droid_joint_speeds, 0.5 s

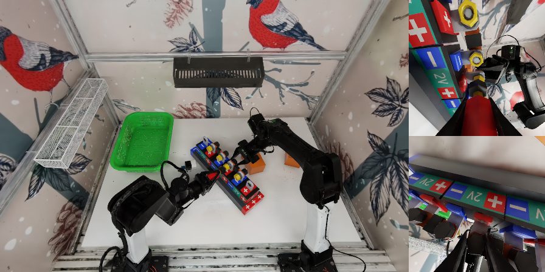R joints 20 117 103 -66 -39 69, 365 -67 139, -11 63 -77, -75 -56 -35, 26. L joints -36 104 23 80 18 -81, 306 17 136, 59 -81 -3, -9 -10 99, 32. Camera -111 72 887, 64 -1 -77, -2 -100 0

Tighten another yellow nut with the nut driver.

[0.00, 0.00, 0.00, 0.00, 0.00, 0.00, 1.00, 0.00, 0.03, 0.03, 0.00, 0.00, 0.13, 1.00]
